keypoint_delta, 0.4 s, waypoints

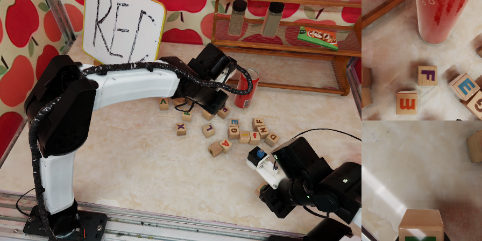R 213 626 213, -21 94 27, 78 0 62, 29. L 98 581 476, 41 81 41, 70 0 -71, 44. Camera 695, 0 82 57, 100 0 0

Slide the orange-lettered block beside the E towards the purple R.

R500500500509500507491500493 L513530499520481512513482518
